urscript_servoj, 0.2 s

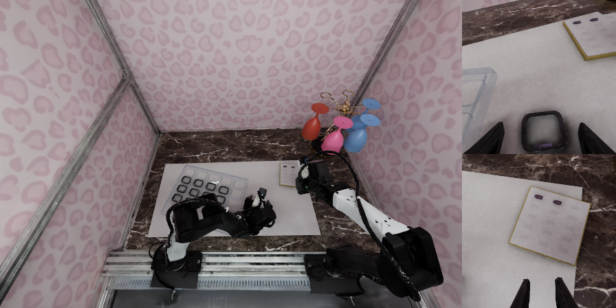R joints 16 72 42 -23 2 3, 316 -221 109, 58 12 -81, 21 -98 0, 27. L joints -69 113 45 26 -46 -28, 262 -39 32, 84 -22 -49, -29 -96 -7, 75. Camera -117 36 887, 60 6 -79, 4 -100 -5
servoj([0.2767, 1.2531, 0.7267, -0.3982, 0.0408, 0.0546]) # right
rq_move(183) # right
servoj([-1.1970, 1.9765, 0.7932, 0.4508, -0.7957, -0.4831]) # left
rq_move(51) # left

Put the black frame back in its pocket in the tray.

rq_move(175) # right
servoj([-1.1268, 1.8626, 0.7621, 0.3805, -0.5470, -0.2434]) # left
rq_move(50) # left
